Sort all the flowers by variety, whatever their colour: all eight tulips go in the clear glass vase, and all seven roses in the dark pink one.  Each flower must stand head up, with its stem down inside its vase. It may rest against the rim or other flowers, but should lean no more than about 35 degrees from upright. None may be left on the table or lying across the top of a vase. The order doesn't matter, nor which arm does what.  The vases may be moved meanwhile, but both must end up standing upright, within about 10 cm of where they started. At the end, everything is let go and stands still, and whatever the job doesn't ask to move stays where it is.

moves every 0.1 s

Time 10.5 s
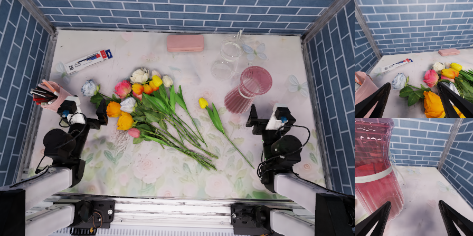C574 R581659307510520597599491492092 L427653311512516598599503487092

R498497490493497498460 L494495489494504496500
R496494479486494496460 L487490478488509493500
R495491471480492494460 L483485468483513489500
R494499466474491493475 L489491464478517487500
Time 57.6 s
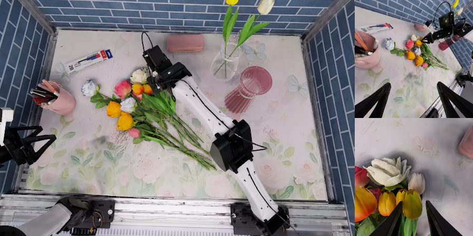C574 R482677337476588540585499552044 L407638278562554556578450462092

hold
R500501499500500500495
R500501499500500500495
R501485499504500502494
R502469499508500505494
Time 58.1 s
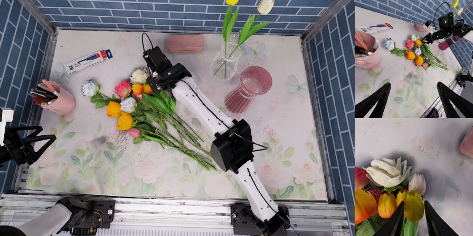C574 R482677337475588541585500552036 L407638278562554556578450462092

R498447506514500508494
R490427517519500512494
R487430521519500511494
R483420528522500513494
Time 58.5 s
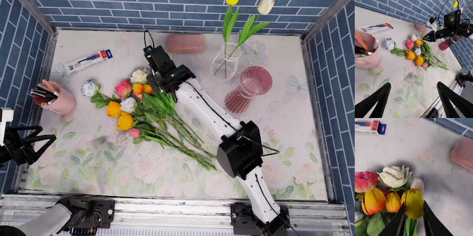C574 R481670338470582548585500552028 L407638278562554556578450462092

R487432522518500510494
R483421528521500512494
R487432522518500510495
R486423527521500512495
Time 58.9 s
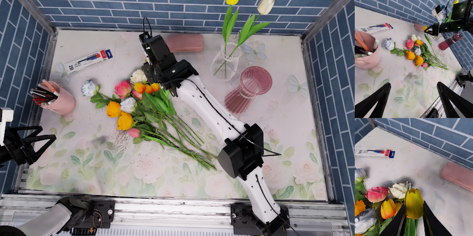C574 R477657345464573558586501552028 L407638278562554556578450462092

R486422529522501512507
R490432524519501510500
R503429518520503509500
R518438510518506506500
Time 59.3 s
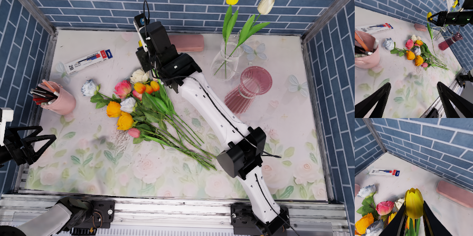C574 R474643350459560568586501551028 L407638278562554556578450462092

R531427504519508506500
R525417507520507508500
R517416509520505509500
R521412509522506510500
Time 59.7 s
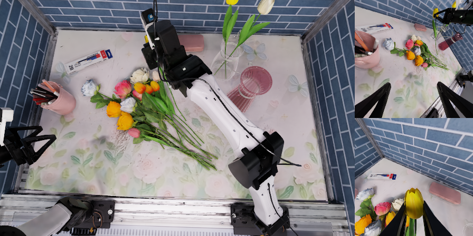C574 R480632350461552576588499547028 L407638278562554556578450462092

R530416504521508509500
R527430502517507506500
R533415503520509508500
R524426503518506507500
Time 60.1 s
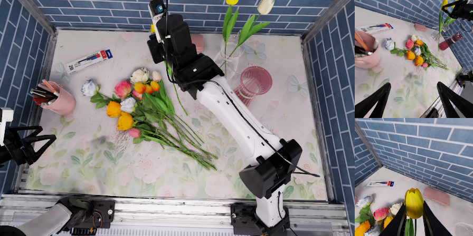C574 R486620351463543583591498541028 L407638278562554556578450462092

R531422499519508508500
R538415499521509508500
R533427498518508507500
R540418498520509508500
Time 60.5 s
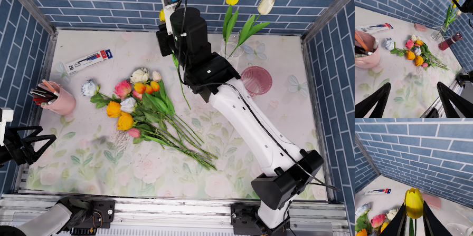C574 R494608351467532589593498535028 L407638278562554556578450462092

R530433497517506506500
R537430496518507506500
R545424495520509507500
R539433494517508506500
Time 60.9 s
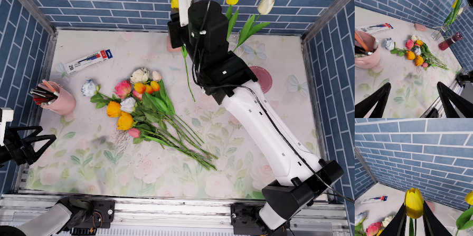C574 R503597351471522593595498530028 L407638278562554556578450462092

R545424492519509508500
R532435492517506506500
R541434490518507506500
R551430490519508507500
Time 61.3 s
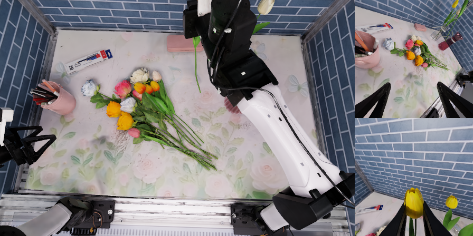C574 R512586351476511596597499524028 L407638278562554556578450462092

R543439490516507506500
R550431488518507507500
R552428485520507507500
R541440485517505505500
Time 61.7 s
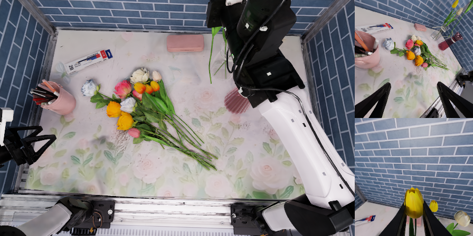C574 R524577351483502599599501517028 L407638278562554556578450462092

R547437485518506505500
R549434483519505506500
R550439487518505505500
R549442490518505505500
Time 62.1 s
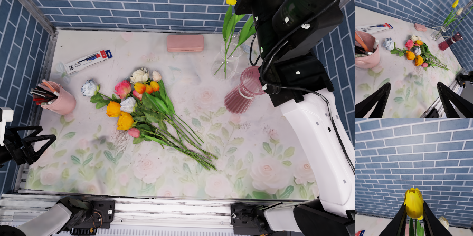C574 R539567351491491599600503509027 L407638278562554556578450462092

R538448491516503504500
R524454489514501504500
R516460492513500503500
R512464495512499503500
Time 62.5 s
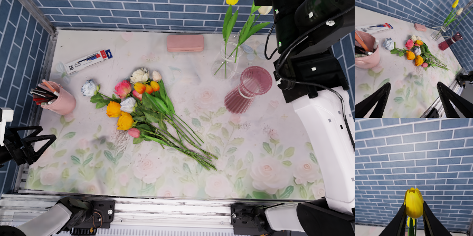C574 R549562353495484599600504505027 L407638278562554556578450462092

R511467498511500503500
R510472501510500503500
R507477502508500502500
R506480503508500502500
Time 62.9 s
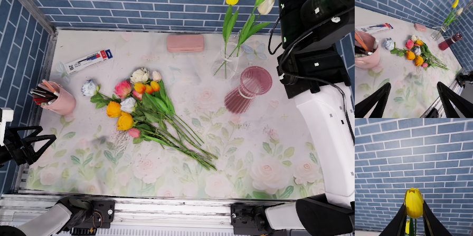C574 R551560355496481598600505505027 L407638278562554556578450462092

R507479502508500502500
R508477500508500502500
R508475498508500502500
R506474496508500502500
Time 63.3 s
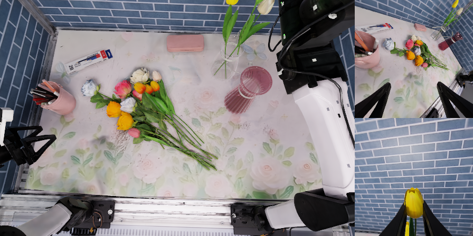C574 R553561358496481598600506505027 L407638278562554556578450462092

R504474494508500502500
R503475493507499501500
R503476493507499501500
R503476493507500501500
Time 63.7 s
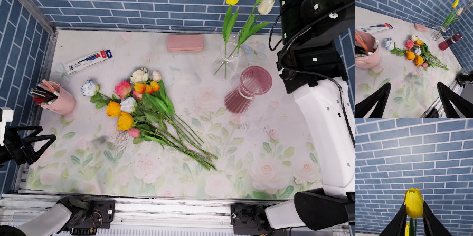C574 R553561358496480598600506505027 L407638278562554556578450462092

R504476493507500501500
R504479494506500501500
R503485496504500501500
R501493497
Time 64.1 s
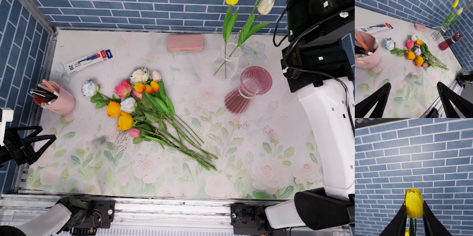C574 R554555356496474597600506506027 L407638278562554556578450462092

R500498499
hold
hold
R496502509
R492503519499500498500
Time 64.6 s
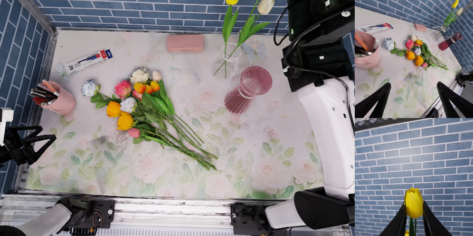C574 R554553357496472596600507506027 L407638278562554556578450462092

R488508527498500497500
R486519531496500496500
R490537523494500496500
R492548514494500496500
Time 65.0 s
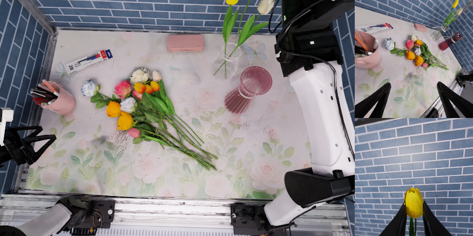C574 R552557365496473596600506506027 L407638278562554556578450462092

R494553505496500497500
R496548498
R498531488504500499500
R500514481508500500500
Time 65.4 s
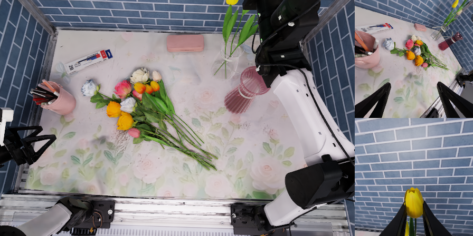C574 R551583369496484599600504505027 L407638278562554556578450462092

R501506478510500500500
R501508479510500500500
R500514480509500500500
R500520482507500500500
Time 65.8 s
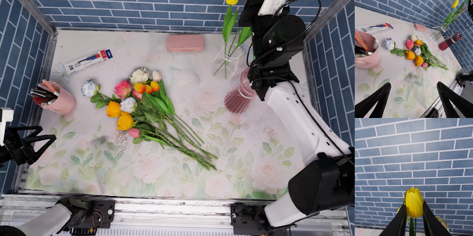C574 R552593365496481598600504505027 L407638278562554556578450462092

R500523483506500500500
R500522483507500500500
R500517485507500500500
R499515487506500500500
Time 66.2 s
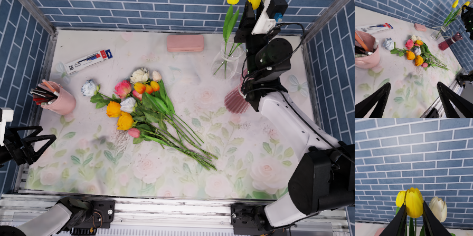C574 R552603362496479598600505505027 L407638278562554556578450462092

R498510490505500499500
R498511493503500499500
R497510495501500499524
R497511497500500498524
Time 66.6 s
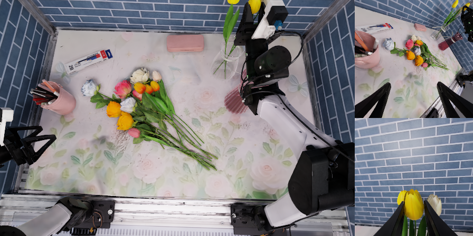C574 R552602360496473596600505506043 L407638278562554556578450462092

R497512498498500498514
R497514499497500498500
R496515499497500498500
R497516499497500498500
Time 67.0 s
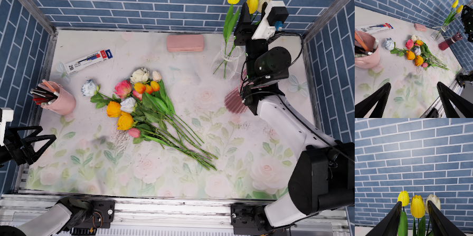C574 R553603360496473596600505506050 L407638278562554556578450462092

R498512485497500498500
R500506470
R501497457
R502477464505501500500
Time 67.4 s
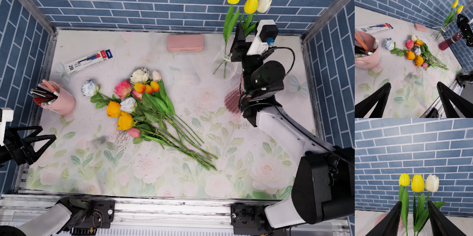C574 R552613352494482598600503507050 L407638278562554556578450462092

R502464462507501501500
R502468459506501501500
R503480452502501501500
R503482465
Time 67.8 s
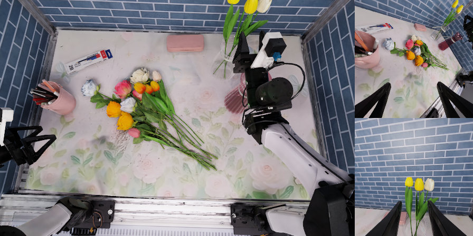C574 R551608342493479598600503508050 L407638278562554556578450462092

R495485468496501499500
R487493469488501498500
R485499469486500497500
R482502472482500496500
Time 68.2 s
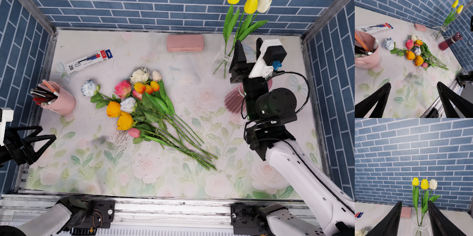C574 R545602330490484598599503511050 L407638278562554556578450462092

R481511478477501494500
R476518481472500493500
R474511481471500493500
R477508480472501494500
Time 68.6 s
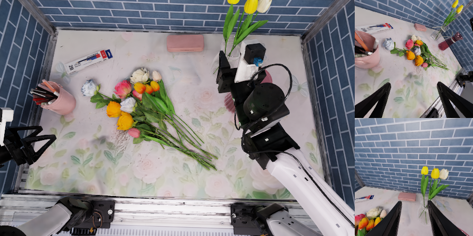C574 R534607326485509598599499515050 L407638278562554556578450462092

R479511478472501494500
R480518477471501493500
R481524477470501493500
R480531479469501492495
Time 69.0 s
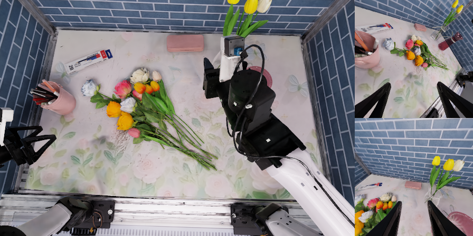C574 R524608320482534592598499519049 L407638278562554556578450462092

R481535478469501491495
R482536477469501491494
R482533476470501491494
R483533475471501492494
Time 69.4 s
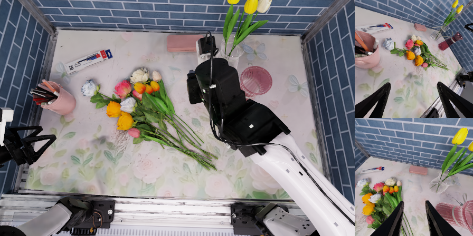C574 R514617316483559579597497523041 L407638278562554556578450462092

R482533474471500492494
R482535472471499493494
R482534472471499493494
R483532472472499493494
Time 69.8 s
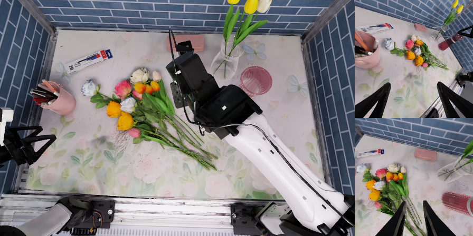C574 R506628311485578560597498526032 L407638278562554556578450462092

R486527474475499494495
R490522475478500494500
R498514479484500496500
R499510482487501496500
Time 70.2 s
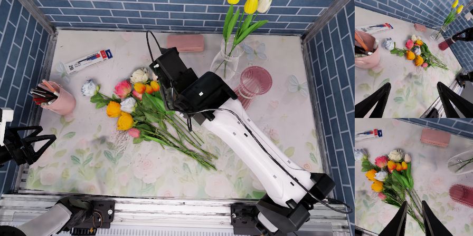C574 R501635307487589544596500528029 L407638278562554556578450462092

R499508484488501496500
R496506487489500497500
R497508486490500497500
R499508485490500496500
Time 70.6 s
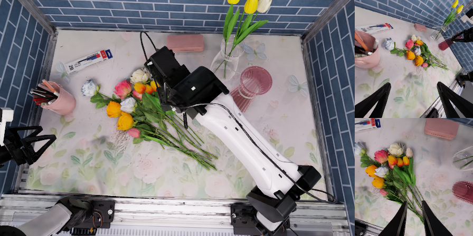C574 R499637305488592537596501529029 L407638278562554556578450462092

R499506486491500497500
R498505488492500497500
R499506488492501497500
R501504490493501497500
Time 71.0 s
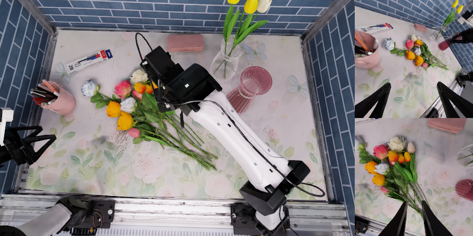C574 R497639304489594532596501530029 L407638278562554556578450462092

R503502491495501498500
R505500492496501498500
R505499492497501498500
R505499493497501498500
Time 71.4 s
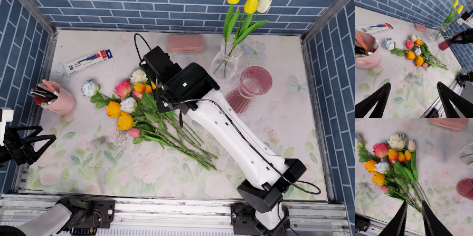C574 R496640303489595530596502530029 L407638278562554556578450462092

R505498493498501498500
R504498495
R502498497
R501497498
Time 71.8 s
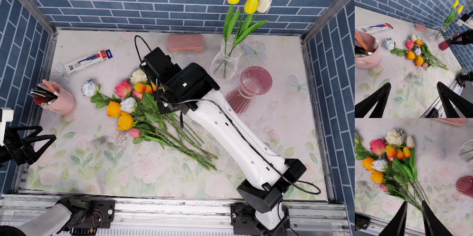C574 R498640302491596528596501529029 L407638278562554556578450462092

R500497499
R500497500
R500497501
R500497501
R500497501
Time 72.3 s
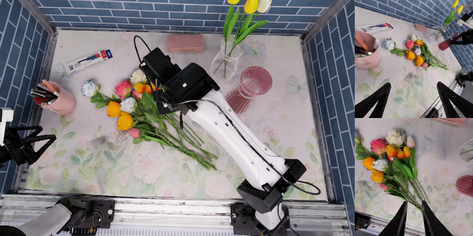C574 R497640302491596528596501529029 L407638278562554556578450462092

R500498501
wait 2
R498511509500500500495
R495523518500499500495
R492535526500498499494
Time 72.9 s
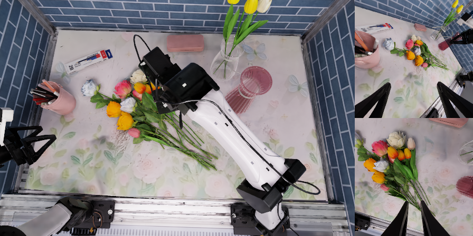C574 R496640303490595529596501529023 L407638278562554556578450462092

R492536523499498499494
R493541526499497498494
R493539529500497499500
R492542533500497500500
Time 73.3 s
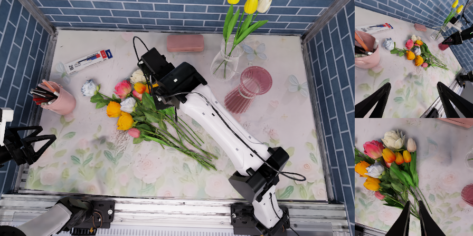C574 R494650309491596528595500531017 L407638278562554556578450462092

R494535527
R494536527500497500500
R493536527500496501500
R490540531501496501500
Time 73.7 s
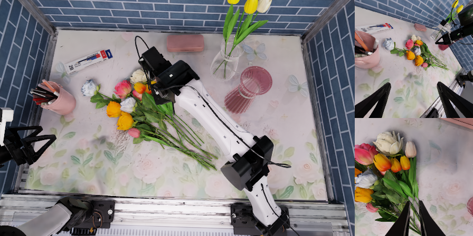C574 R492659317491595529595499532017 L407638278562554556578450462092

R494535524500497500500
R496538519
R497536515
R496536515
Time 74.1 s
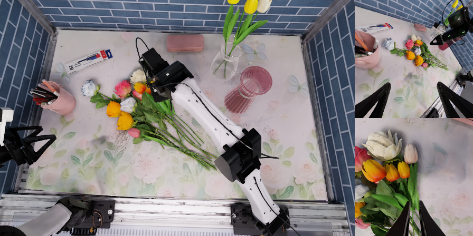C574 R490668321491595529594498534017 L407638278562554556578450462092

R499532512
R501533510
R502533508
R503532506497499499500
